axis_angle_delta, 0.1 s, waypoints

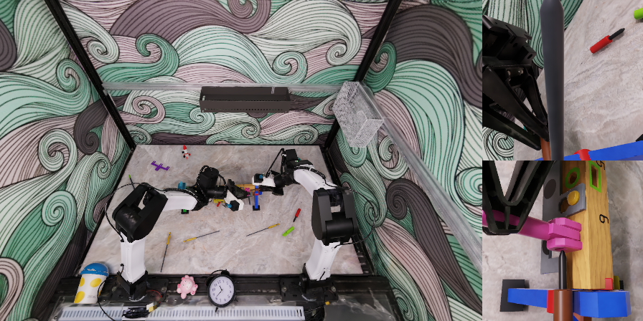R 368 -151 119, 13 65 -75, 97 6 22, 10. L 331 -87 132, 7 -96 -27, -51 20 -84, 9. Camera -134 -53 896, 65 -1 -76, 0 -100 1

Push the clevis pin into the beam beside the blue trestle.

right position: -0.1 0.2 0.0; rotation: -0.45 0.33 -0.83 0.2; gripper: 0.0
left position: 0.1 0.0 -0.1; rotation: -0.08 -0.39 0.92 0.9; gripper: 0.0
